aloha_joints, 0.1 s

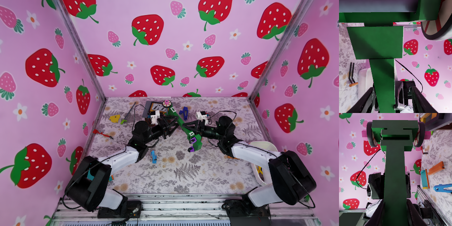R joints 27 85 42 39 -49 88, 308 -14 253, 26 96 -2, -1 -1 -100, 28. L joints -27 82 38 47 33 -90, 333 29 264, 50 -87 2, -2 1 100, 52. Camera -122 61 885, 64 0 -77, -1 -100 -1
[-0.480, 1.439, 0.671, 0.822, 0.569, -1.577, 0.56, 0.463, 1.481, 0.730, 0.684, -0.854, 1.529, 0.30]

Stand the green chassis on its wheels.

[-0.451, 1.397, 0.632, 0.792, 0.606, -1.571, 0.56, 0.458, 1.474, 0.724, 0.699, -0.855, 1.528, 0.00]
